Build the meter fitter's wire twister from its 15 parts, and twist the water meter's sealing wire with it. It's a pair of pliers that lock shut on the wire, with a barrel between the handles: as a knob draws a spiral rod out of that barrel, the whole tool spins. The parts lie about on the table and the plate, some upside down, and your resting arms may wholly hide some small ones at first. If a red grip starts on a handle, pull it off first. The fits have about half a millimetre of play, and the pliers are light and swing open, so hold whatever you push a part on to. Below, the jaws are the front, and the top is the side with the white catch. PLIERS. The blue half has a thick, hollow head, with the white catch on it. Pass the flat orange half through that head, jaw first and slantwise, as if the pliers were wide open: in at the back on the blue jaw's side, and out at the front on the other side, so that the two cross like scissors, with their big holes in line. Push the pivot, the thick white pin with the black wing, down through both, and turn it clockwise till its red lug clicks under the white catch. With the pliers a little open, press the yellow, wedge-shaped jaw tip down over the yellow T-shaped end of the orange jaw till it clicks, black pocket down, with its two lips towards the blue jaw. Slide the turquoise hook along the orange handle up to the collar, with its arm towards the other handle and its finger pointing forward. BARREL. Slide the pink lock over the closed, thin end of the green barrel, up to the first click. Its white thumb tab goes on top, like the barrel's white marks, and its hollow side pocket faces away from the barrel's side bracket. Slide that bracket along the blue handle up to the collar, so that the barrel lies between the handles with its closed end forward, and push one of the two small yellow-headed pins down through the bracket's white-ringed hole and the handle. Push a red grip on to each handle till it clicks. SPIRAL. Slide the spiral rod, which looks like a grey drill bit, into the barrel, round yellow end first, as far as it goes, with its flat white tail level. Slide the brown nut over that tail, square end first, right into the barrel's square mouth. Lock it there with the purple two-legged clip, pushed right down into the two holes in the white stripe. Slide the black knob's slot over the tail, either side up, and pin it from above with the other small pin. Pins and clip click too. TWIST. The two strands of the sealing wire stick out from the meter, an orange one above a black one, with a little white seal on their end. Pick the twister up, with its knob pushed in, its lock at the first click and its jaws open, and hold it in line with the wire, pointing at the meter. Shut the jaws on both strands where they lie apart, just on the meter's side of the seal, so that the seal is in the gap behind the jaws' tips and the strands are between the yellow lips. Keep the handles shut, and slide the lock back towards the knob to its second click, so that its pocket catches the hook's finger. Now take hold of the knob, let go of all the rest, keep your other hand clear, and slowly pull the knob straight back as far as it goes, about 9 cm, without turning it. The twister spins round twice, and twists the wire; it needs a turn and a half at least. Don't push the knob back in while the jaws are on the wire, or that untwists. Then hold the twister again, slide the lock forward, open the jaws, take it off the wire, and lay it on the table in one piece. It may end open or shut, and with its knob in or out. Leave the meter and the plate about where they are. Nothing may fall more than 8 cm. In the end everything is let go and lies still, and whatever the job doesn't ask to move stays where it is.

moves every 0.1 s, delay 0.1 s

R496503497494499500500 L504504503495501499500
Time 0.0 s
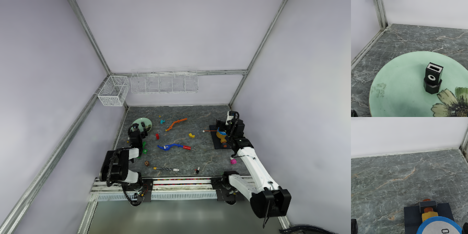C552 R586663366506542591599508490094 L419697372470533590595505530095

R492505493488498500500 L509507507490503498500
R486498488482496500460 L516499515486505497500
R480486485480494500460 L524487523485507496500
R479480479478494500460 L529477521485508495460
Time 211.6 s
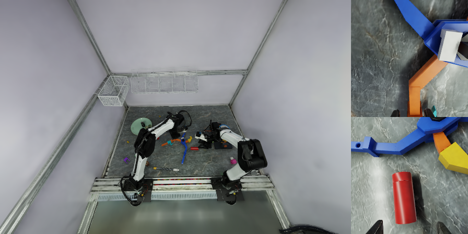C552 R546711341435576499517517597048 L497710358502600501541500409021

R501497494514490506500 L496498495498500503500
R501497493512492506500 L496500494
R501497492511492506500 L498500496
R500496493510494506500 L499500498
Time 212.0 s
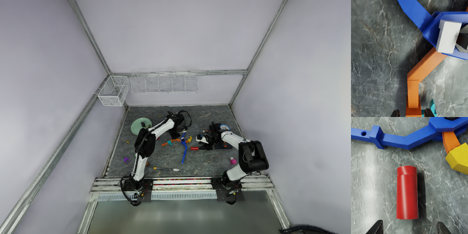C552 R547712340433574500509508599048 L496709357500600500541500409021

R499495495508496505500
R497494496506497505500
R497493498504498504500
R497494498503499504500
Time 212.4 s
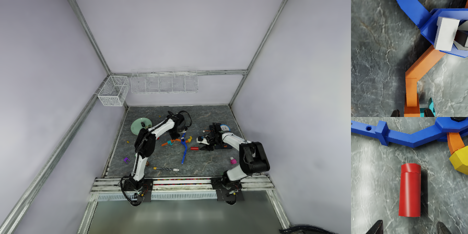C552 R548712339432574501506504600048 L496709357499600499541500409021

R497494497502499504500
R498495497502499504500
R499497498
hold
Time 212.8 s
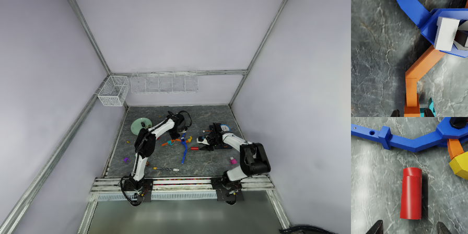C552 R547711339430571502505502600048 L496709357499600499541500409021

hold
hold
hold
hold
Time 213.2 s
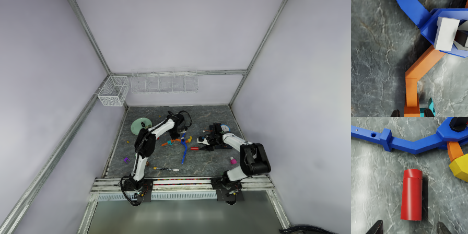C552 R547711339429571502504501600048 L496709357499600499541500409021

R497505503501501499500 L501507501501499500516
R494510507502502499500 L502514503502499499516
R490516507502502499500 L501521502502499500508
R489520507 L501523501
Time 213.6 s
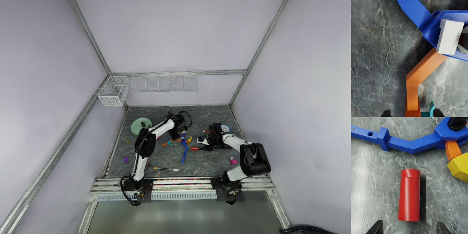C552 R546712340429570505505499600048 L496712357500600500541500409036

R489522505 L501521502
R493518505500503498500 L502516502
R494515505500503498500 L501513501
R494513504500502498500 L500511500499499501500
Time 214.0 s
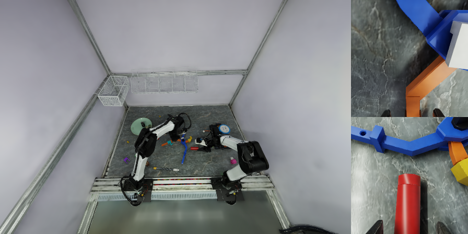C552 R543716340428569506506498600048 L496716358500600501542501409036

R494514503499501497500 L499511498
R494515502498501497500 L498512497
R496513502498502497500 L499510498
R497513500498501497500 L498508497
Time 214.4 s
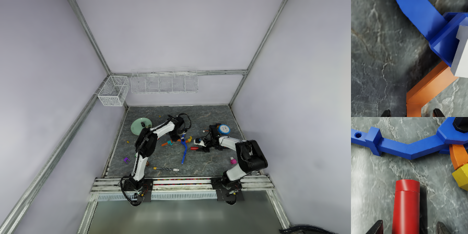C552 R541718340428569505506498600048 L496718357500600501542501409036

R497513499497501496500 L498507498
R497513499497501496500 L498507497
R499512499497501496500 L498506498
R500510501498501496500 L499505498
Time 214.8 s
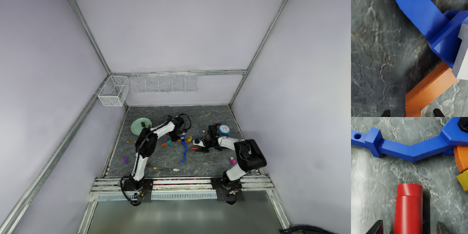C552 R540719339427569504505499600048 L496718357500600501542501409036

R501510501498501496500 L499505498
R501509501499501496500 L499505498
R501509501499501496500 L499505498
R501507501499501497500 L499504498
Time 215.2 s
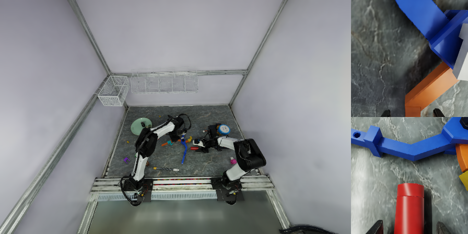C552 R540720339428570504505500600048 L496719357500600501542501409036

R501505501 L499503499
R501503501
hold
hold
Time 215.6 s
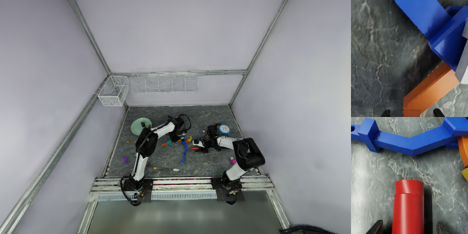C552 R540722339430571504506501600048 L496720357499600500543500409036

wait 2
R504496496499499500500
R509493493498499499500
R516482492
R520469494499499500500
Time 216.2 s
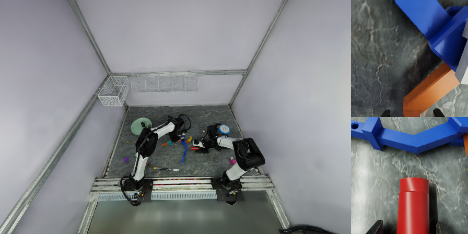C552 R542722337431572501506504600048 L496720357499600500543500409036

R519462502502500501500
R515462506504499502500
R508475501502498502500
R504485497
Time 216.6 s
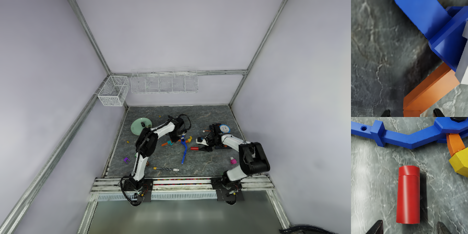C552 R547713340431573504507501600048 L496720357499600500543500409036

R501490496
R500490499
R500489501502500503500
R499489502502500503500
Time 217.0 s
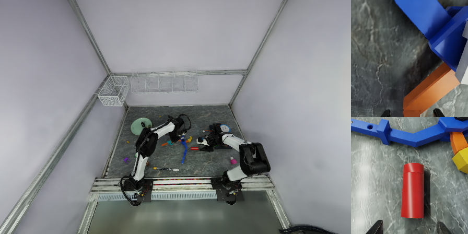C552 R548713338431573502506502600048 L496720357499600500543500409036

R498491502502500503500
R498495501
hold
hold
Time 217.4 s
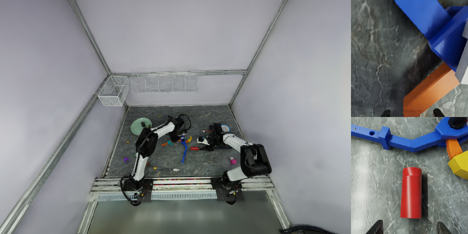C552 R547710339430571503506501600048 L496720357499600500543500409036

hold
hold
R497505503501501500500
R494510507502501500500
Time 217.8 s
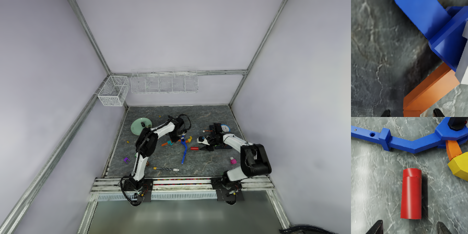C552 R547710339429571504506501600048 L496720357499600500543500409036

R490517506
R488524503
R487527499
R491522499
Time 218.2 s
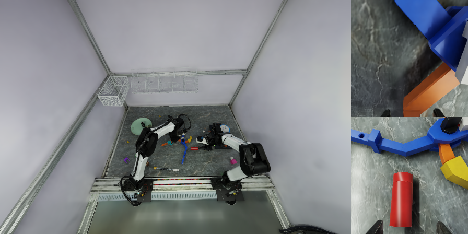C552 R544714341429570506506498600048 L496720357499600500543500409036

R493518500
R494517499
R493519496498501498500
R494519495497501497500
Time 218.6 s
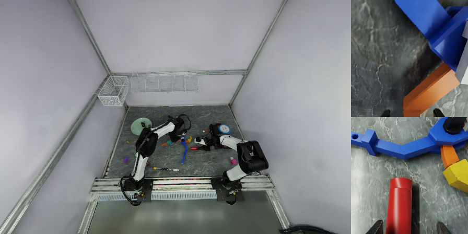C552 R542716341428569506506497600048 L496720357499600500543500409036

R496517496497501497500
R497517496497501497500
R497518494497500497500
R498518493497500497500
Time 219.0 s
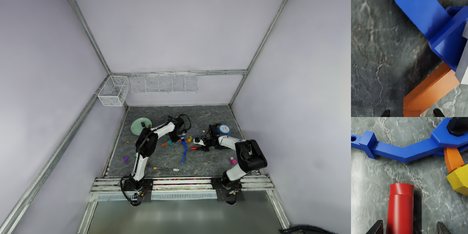C552 R541717341428569506506498600048 L496720357499600500543500409036

R499516493497500496500
R500514495497501497500
R501513495497501497500
R501513495497501496500
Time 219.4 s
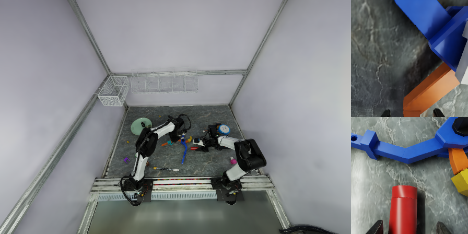C552 R540718341428569505505498600048 L496720357499600500543500409036

R501513495497501496500
R502511496498501497500
R502508499
R502504500
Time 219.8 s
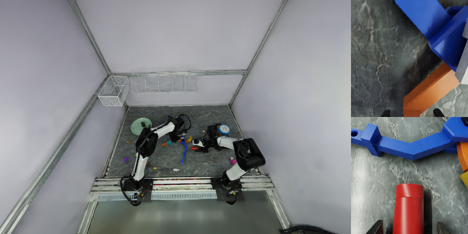C552 R540721339429570504506501600048 L496720357499600500543500409036

R501501502
hold
hold
hold
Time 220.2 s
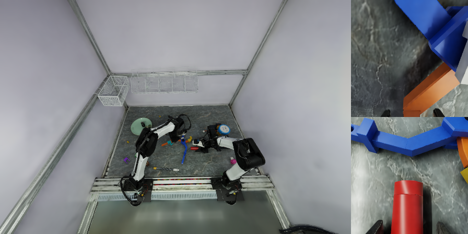C552 R540722340430571504506500600048 L496720357499600500543500409036

R500499500500500500460
R500499500500500500460
R500500500500500500471
R500499500500500500476
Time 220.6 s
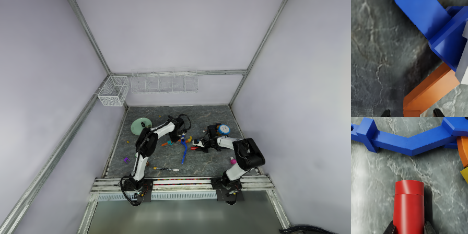C552 R540722340430571504506500600024 L496720357499600500543500409036

R500499500500500500476
R500499500500500500476
R501491497498500499490
R502483494496501499490
R503472491493504496490
R504462492493507495490
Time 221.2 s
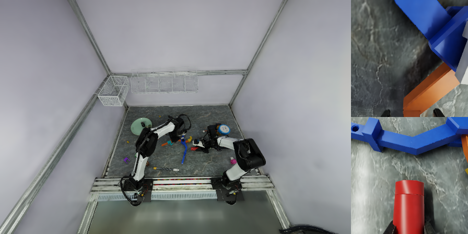C552 R541720338431573502508504600024 L496720357499600500543500409036

R505465488491512492490
R508474482488515489490
R511484474484518486490 L500500500500500500464
R513488472484519485490 L500500500500500500464
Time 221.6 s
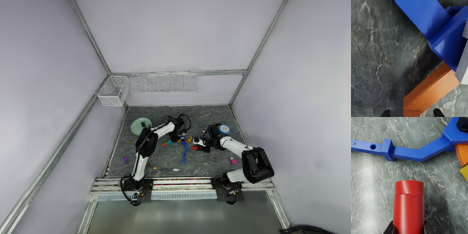C552 R543710332439580503521512597024 L496720357499600500543500410012

R515489472485520485490 L499493498499500501487
R516489471486521484490 L498486497499500501490
R517491470487522483490 L499475498499497501490
R518493469488522483490 L501466499500495500490
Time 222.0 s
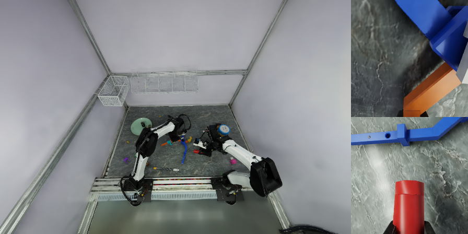C552 R545707324451587502538519591024 L495719356497600499543500410011

R520494469490523482490 L506467499502487498490
R522495470491524482490 L509474497503481497490
R523497471493524481490 L510480492502476497490
R523498473495524480490 L512481492503474497490
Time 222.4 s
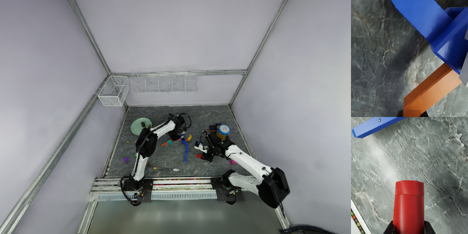C552 R549704314466594503557518580024 L496715355496600498555501416012

R522498477498525480490 L512481493503473496490
R521498481502525480490 L512482493503472496490
R516496489507526482490 L511482493503472496490
R511495495512526483490 L510482492503471496490
